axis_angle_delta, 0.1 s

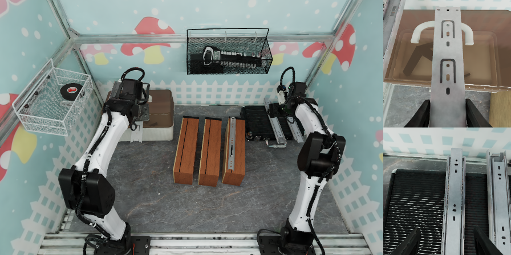R 570 -373 139, 60 5 -80, 7 -100 -1, 65. L 443 271 258, 64 11 -76, 10 -99 -6, 41. Camera -127 57 873, 63 -1 -78, 0 -100 1

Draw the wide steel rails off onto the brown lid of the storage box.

right position: 0.5 -1.2 1.0; rotation: -0.11 -0.43 -0.90 3.6; gripper: 6.6
left position: 6.1 -0.3 0.2; rotation: -0.52 -0.67 -0.53 6.6; gripper: 0.0
